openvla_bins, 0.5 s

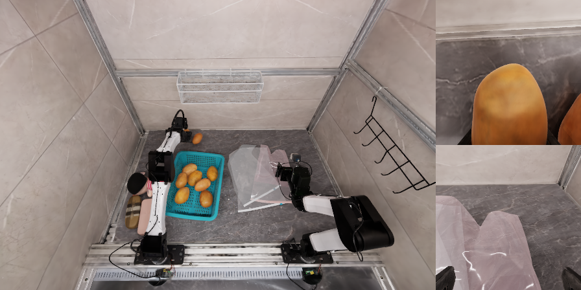R 361 104 902, 13 -51 85, 99 6 -11, 92. L -208 -45 1150, 4 7 100, 100 4 -4, 50. Camera 879, -1 -65 -76

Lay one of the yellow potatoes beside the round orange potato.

128 128 128 128 128 128 255 127 128 128 128 127 128 184
